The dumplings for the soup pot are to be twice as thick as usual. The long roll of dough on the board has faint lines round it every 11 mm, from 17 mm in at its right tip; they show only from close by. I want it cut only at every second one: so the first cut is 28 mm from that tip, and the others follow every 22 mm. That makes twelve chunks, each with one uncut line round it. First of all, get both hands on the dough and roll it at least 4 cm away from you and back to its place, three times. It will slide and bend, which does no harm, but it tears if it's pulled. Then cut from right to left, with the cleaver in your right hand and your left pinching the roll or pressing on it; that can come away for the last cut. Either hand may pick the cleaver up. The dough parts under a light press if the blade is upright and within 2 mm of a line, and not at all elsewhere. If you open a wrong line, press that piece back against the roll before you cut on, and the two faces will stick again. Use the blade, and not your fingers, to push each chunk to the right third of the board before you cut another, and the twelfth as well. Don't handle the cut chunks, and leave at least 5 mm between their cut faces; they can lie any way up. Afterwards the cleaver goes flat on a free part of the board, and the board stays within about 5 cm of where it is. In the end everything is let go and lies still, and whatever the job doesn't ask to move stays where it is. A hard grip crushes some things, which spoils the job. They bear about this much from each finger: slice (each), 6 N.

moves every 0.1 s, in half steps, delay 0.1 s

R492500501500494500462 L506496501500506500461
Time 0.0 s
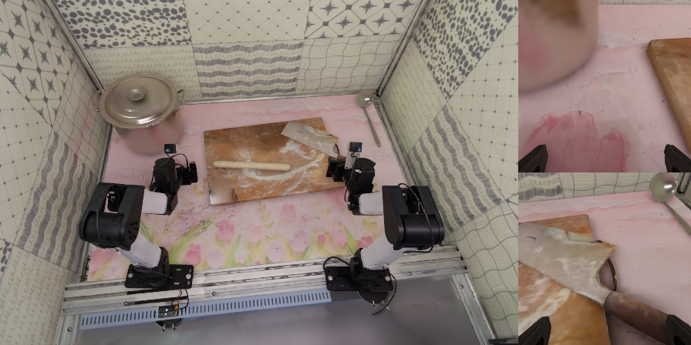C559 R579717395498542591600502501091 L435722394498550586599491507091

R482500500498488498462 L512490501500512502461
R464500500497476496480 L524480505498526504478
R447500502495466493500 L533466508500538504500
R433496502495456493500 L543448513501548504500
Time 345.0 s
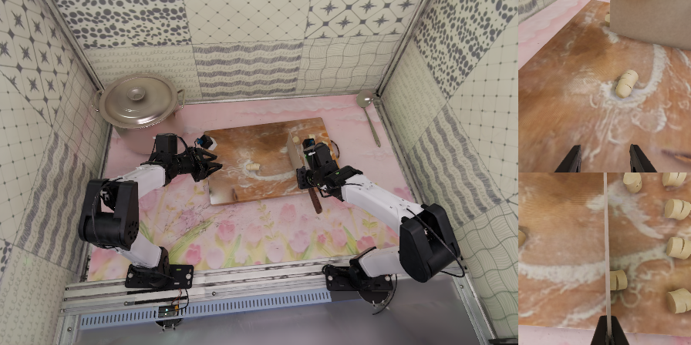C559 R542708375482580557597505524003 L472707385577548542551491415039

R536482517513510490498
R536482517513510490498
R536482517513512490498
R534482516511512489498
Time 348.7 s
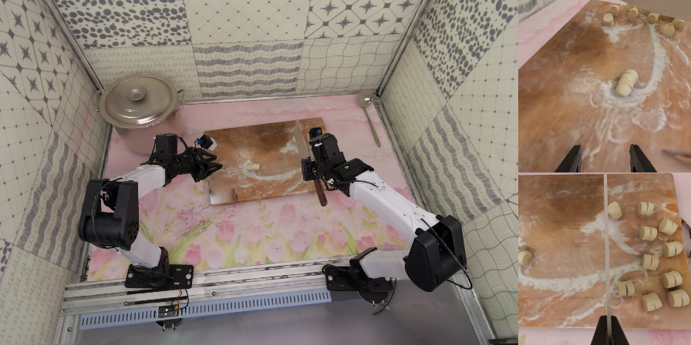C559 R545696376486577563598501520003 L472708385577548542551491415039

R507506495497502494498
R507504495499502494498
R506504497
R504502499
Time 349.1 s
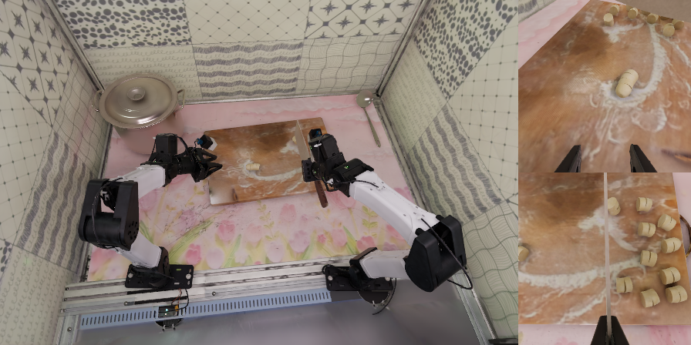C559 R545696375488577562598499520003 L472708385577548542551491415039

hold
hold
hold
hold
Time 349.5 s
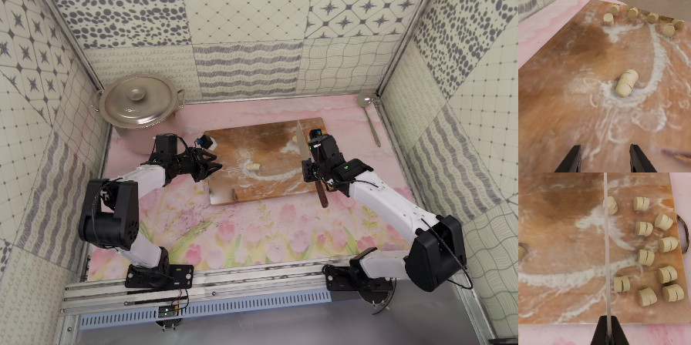C559 R546696375489577562598498519003 L472708385577548542551491415039

R484494502
R468486502498502500498
R441480507498504500498
R426482511496508500498
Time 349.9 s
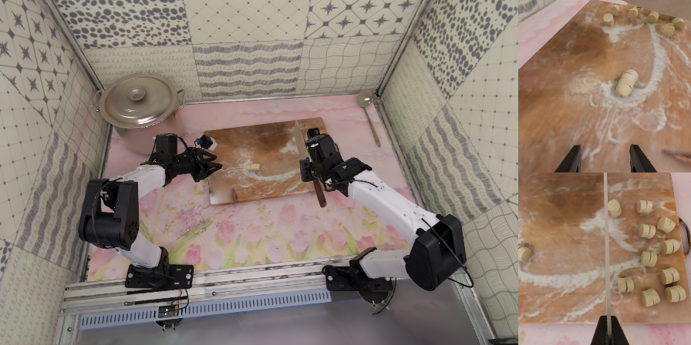C559 R541693376488576563598498520003 L472708385577548542551491415039

R437496508494510499498
R440506509494514497498
R440510509495516495498
R432510512495516495498
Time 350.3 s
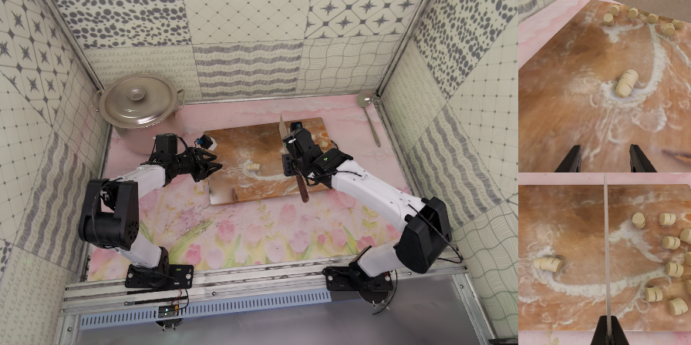C559 R528690377489577563598499519003 L472708385577548542551491415039

R426514513497516496498
R430516516497516496498
R440520515497516494498
R442528515497516494498
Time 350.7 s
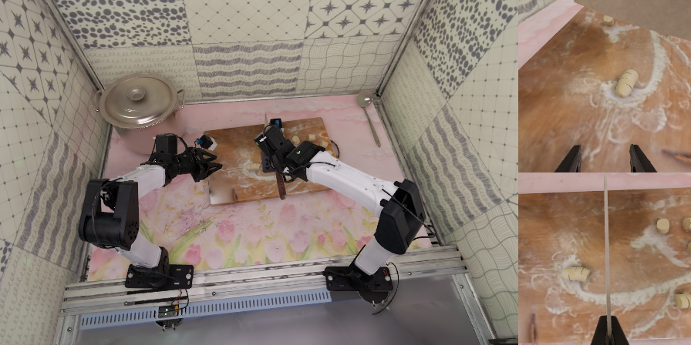C559 R512689379490577563599500515003 L472708385577548542551491415039

R450532512497516494498
R462534512497514492498
R473538509497512492498
R483538508499510492498
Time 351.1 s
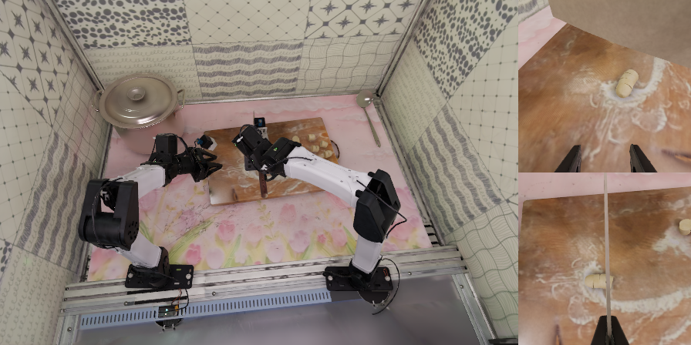C559 R502692381492577563599501511003 L472708385577548542551491415039

R489538507499508492498
R497532506499508490498
R497530506499506492498
R501530506501506492498
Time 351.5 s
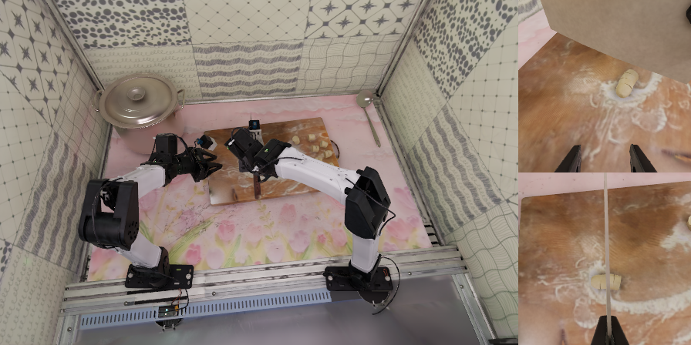C559 R500695381494578563600500509003 L472708385577548542551491415039

R501534504499504492498
R501532504499504492498
R501538504499504492498
R500538504499504492498
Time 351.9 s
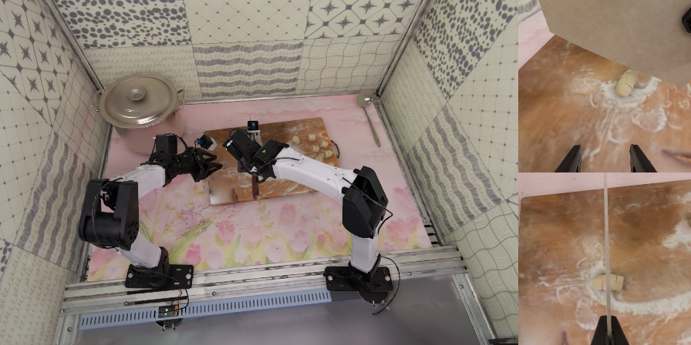C559 R499696381495578563600500508003 L472708385577548542551491415039

R501534504501502492498
R503534504501502492498
R506534503499502492498
R508536501499502490498
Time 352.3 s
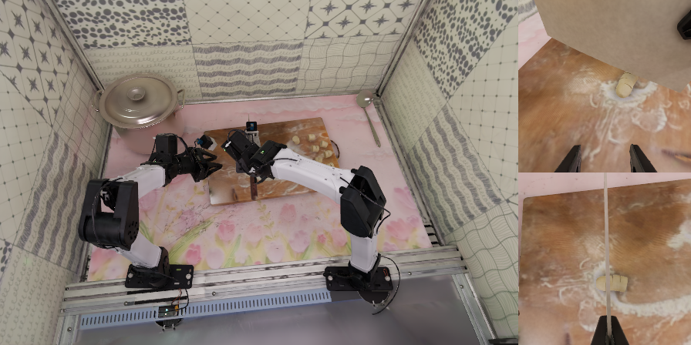C559 R498696382494577564600502508003 L472708385577548542551491415039

R510536501497502490498
R510538499497502488498
R512538499497504488498
R512538499497504488498
R512534499497502490498
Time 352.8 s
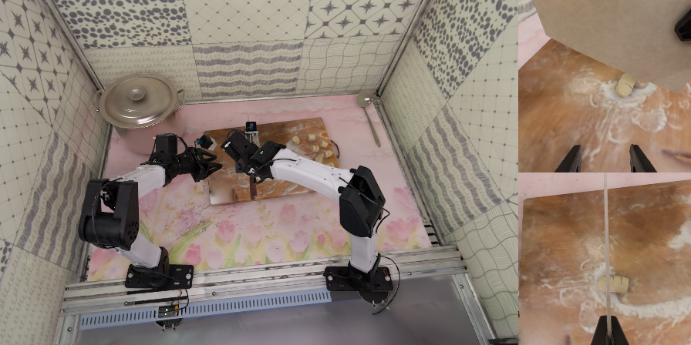C559 R498698382495577563600500508003 L472708385577548542551491415039

R510522499499502494498
R506508501
hold
R500496502
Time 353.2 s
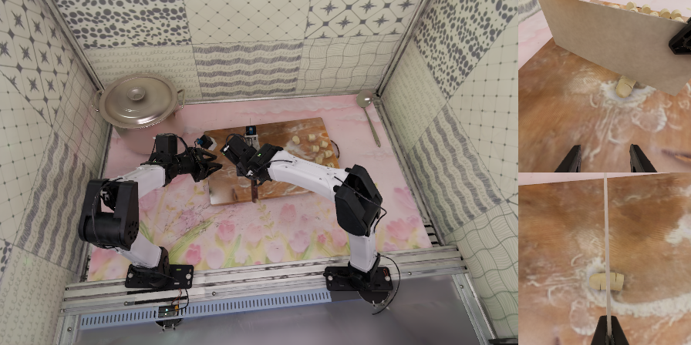C559 R499701382498578563600497507003 L472708385577548542551491415039

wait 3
R502500500
R504500500
R506504501
R506506499
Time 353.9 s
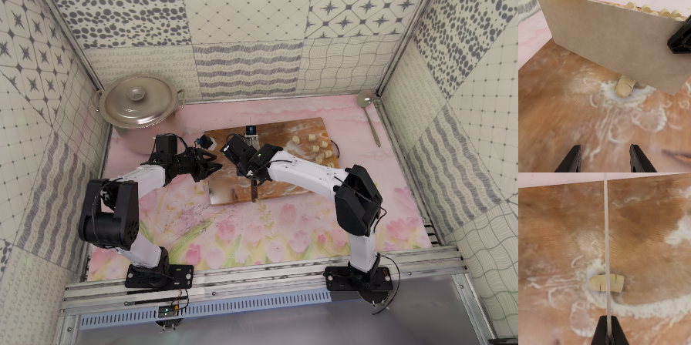C559 R499702382498578563600497507003 L472708385577548542551491415039

R506508501
R504506502
R502504502
R504504502
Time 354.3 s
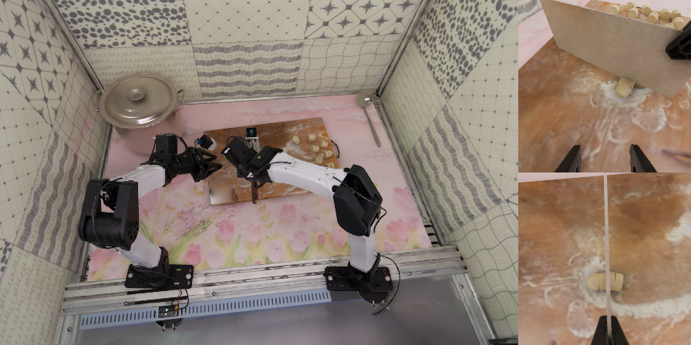C559 R499704382498578563600496507003 L472708385577548542551491415039

R504502502
R504500500
R504498500
R504498500
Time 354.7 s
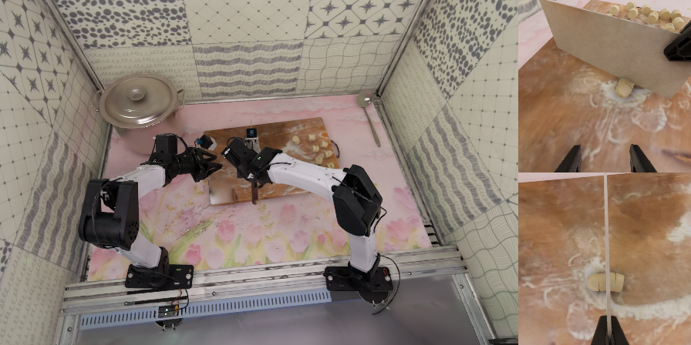C559 R499704382498577563600497507003 L472708385577548542551491415039

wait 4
R500496498
R500496498
R500496498
R500496498
R498496498
R500500498
R502504498
R502508498
R502510498
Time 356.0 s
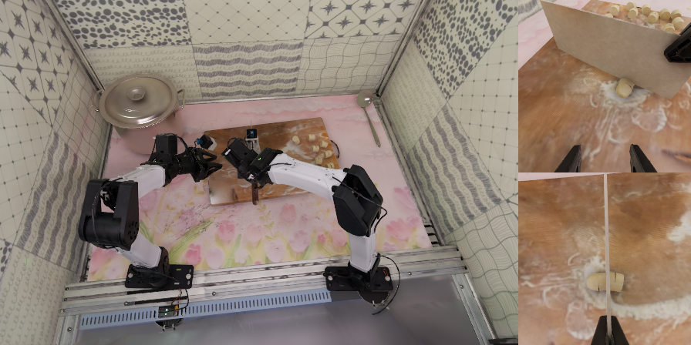C559 R499705381498577564600497507003 L472708385577548542551491415039

R500514500
R500516500
R502520500
R502522500
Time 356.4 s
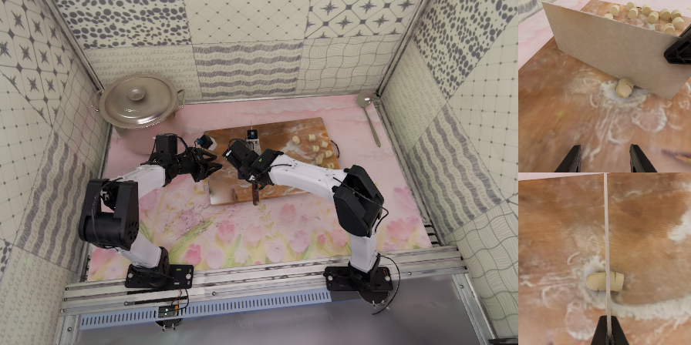C559 R500705381497577564600497507003 L472708385577548542551491415039

R502520500
R502520500
R502518500
R502518500
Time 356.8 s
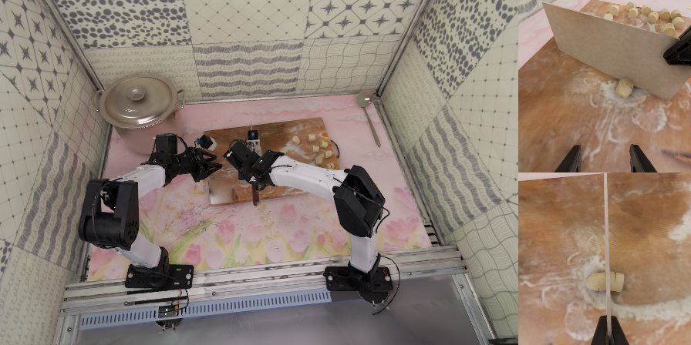C559 R500706381497577564600498507003 L472708385577548542551491415039

R500518500
R502518500
R500516500
R500516500
R500514500
R500514500
R500514500
R500514500
R500512498
R500512498
R500512498
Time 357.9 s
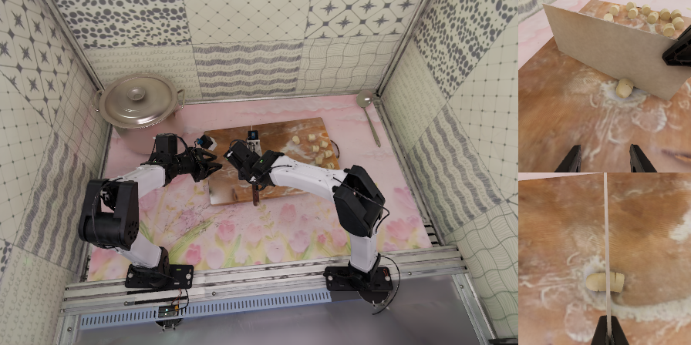C559 R500706382497577564600498507003 L472708385577548542551491415039

R500510498
R500508498
R502504496
hold
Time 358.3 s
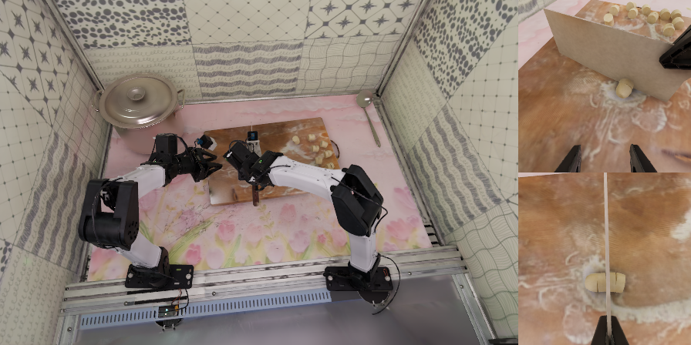C559 R500708382498577563600497507003 L472708385577548542551491415039

R502494498
R502494498
R502494498
R502496498
R502496498
R502496498
R502496498
R502496498
R516494500500496500498
R528492499500492500498
R556490501500488498498
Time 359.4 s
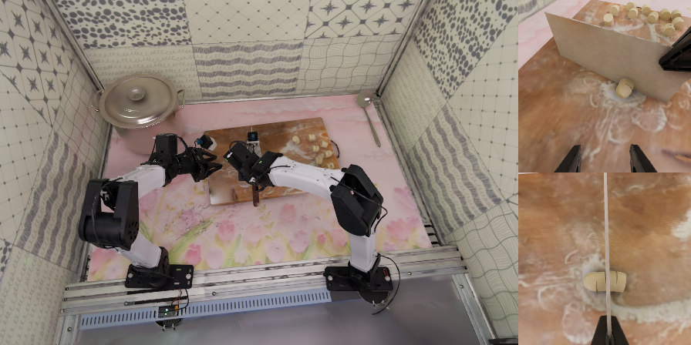C559 R500708382495577563600499508003 L472708385577548542551491415039

R580488506500484496498
R571488509501488494498
R573488513503490494498
R571486515504490497498
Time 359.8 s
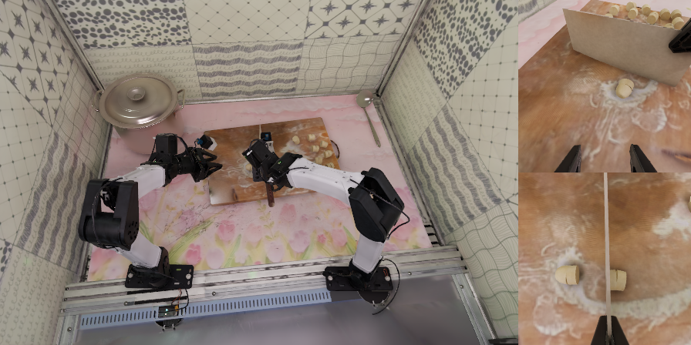C559 R512708381493579561599499513003 L472708385577548542551491415039

R559486511506490497498
R573486515507490495498
R574486519506488497498
R562486518506490497498
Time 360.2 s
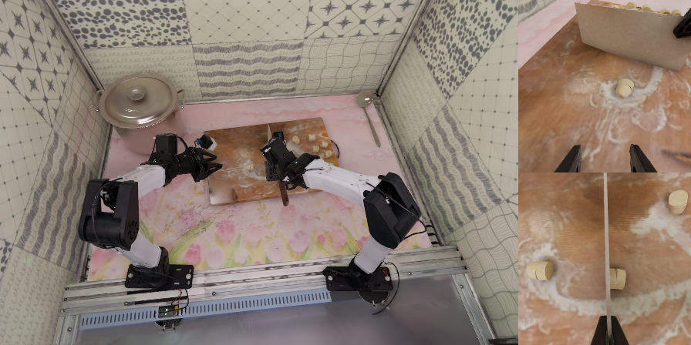C559 R522708382489579560598500518003 L472708385577548542551491415039

R570486521507490495498
R562484520506486497498
R556484519508486499498
R556484521508488497498
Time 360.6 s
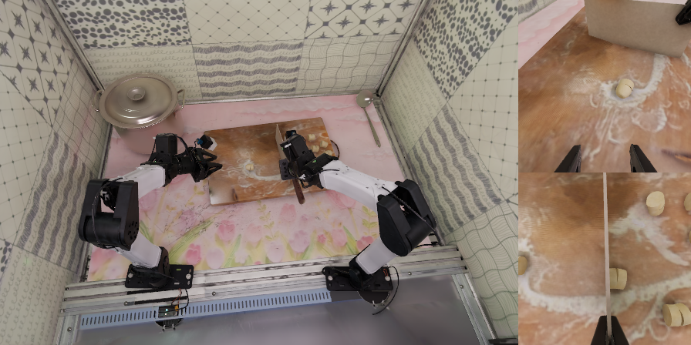C559 R533708383486580558597500523003 L472708385577548542551491415039

R544484521508488497498
R534484520508490499498
R530484520508492499498
R526484517508494499498
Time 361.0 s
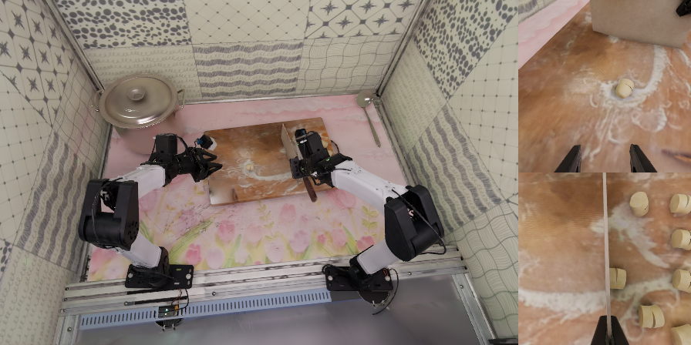C559 R539708384483580557596501528003 L472708385577548542551491415039

R526484519508496497498
R526484517508500497498
R528484520508502497498
R530484518508502497498
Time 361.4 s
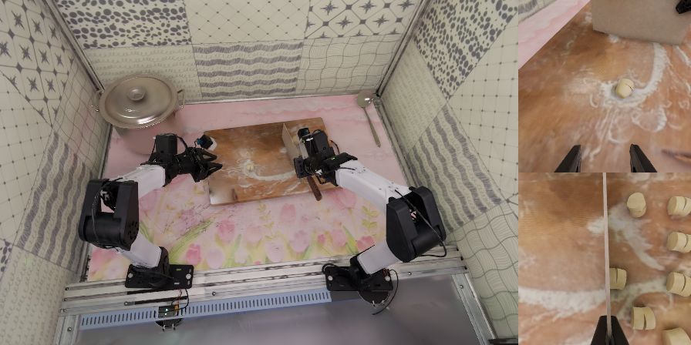C559 R541708385481580556595501531003 L472708385577548542551491415039

R526484517508502497498
R520484517510504497498
R514484514510504497498
R512484514508504497498
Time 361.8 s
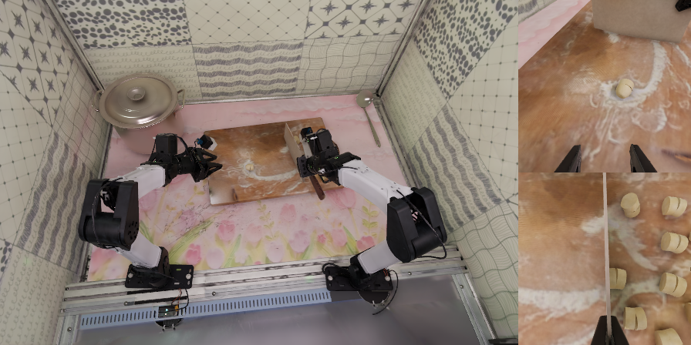C559 R543708386480580556595501531003 L472708385577548542551491415039

R512484514508504497498
R512484514508504497498
R512484514508504497498
R510484513508504497498
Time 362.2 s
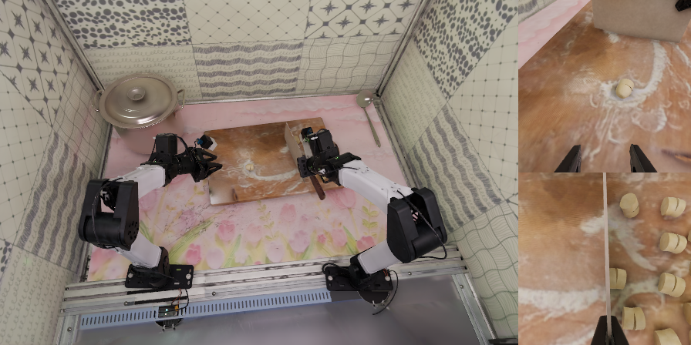C559 R544708386481580557595500531003 L472708385577548542551491415039

R505486511508502499498
R499486510506500501498
R495486507506500503498
R493486507505500505498
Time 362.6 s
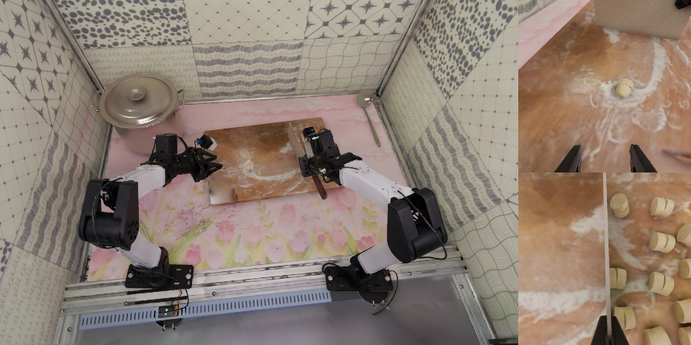C559 R545709386484580558596498529003 L472708385577548542551491415039

R491486507505498505498
R489488507505498505498
R489490507503498504498
R489492505503498504498
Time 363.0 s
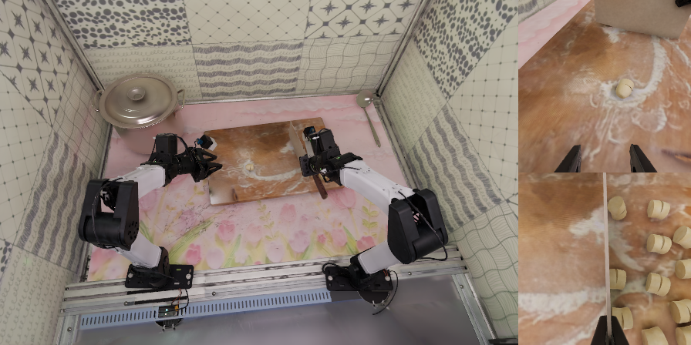C559 R545708387484579559596497529003 L472708385577548542551491415039

R492494503
R492494503
R494496501
R494498499
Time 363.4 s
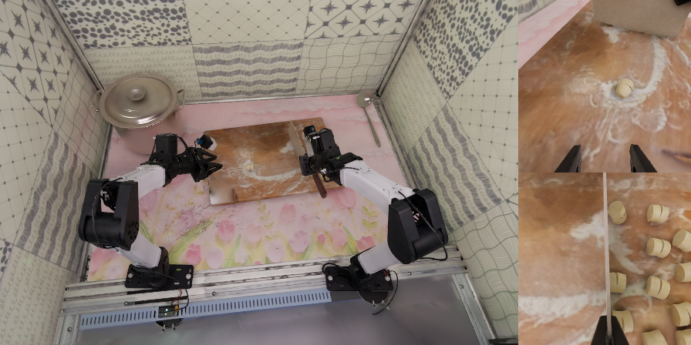C559 R545707387484578560596498529003 L472708385577548542551491415039

R496498500
hold
hold
hold
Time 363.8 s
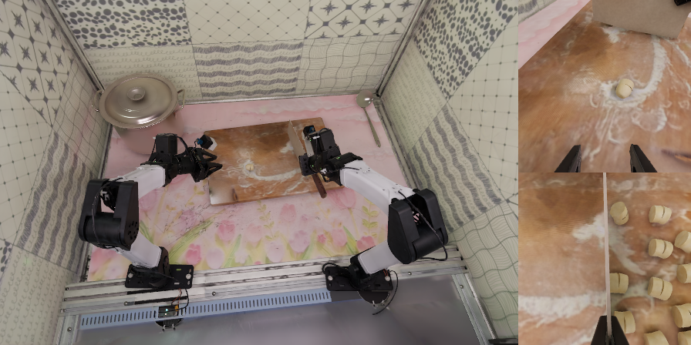C559 R545707387483578560596498529003 L472708385577548542551491415039

hold
R496496500
R494492499
R490482499
R486470496
R484454496
R486444496
R493452495
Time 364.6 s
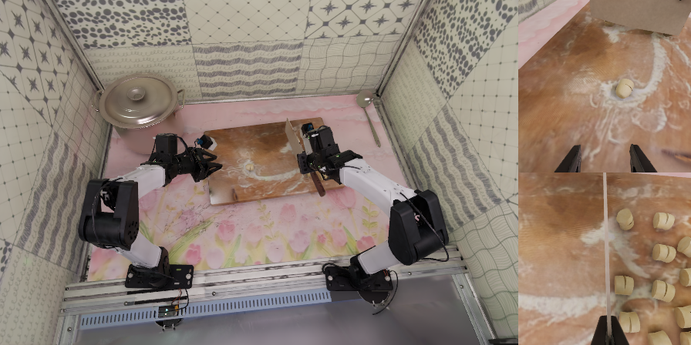C559 R542701387481577560595500531003 L472708385577548542551491415039

R499466494497504496498
R503486490495504495498
R507498491495504495498
R507502493495504495498
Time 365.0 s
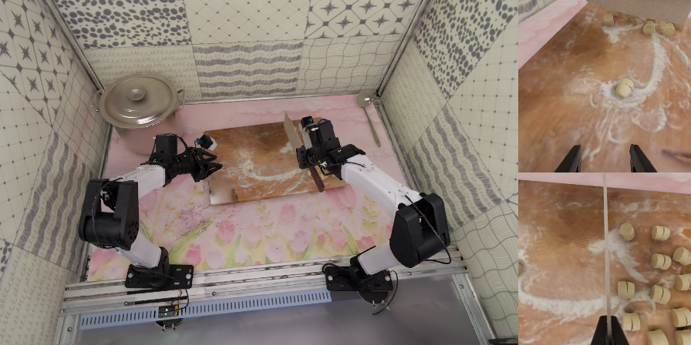C559 R541697387481577560595500531003 L472708385577548542551491415039

R505500495497504496498
R504498497
R504496499
R502496500
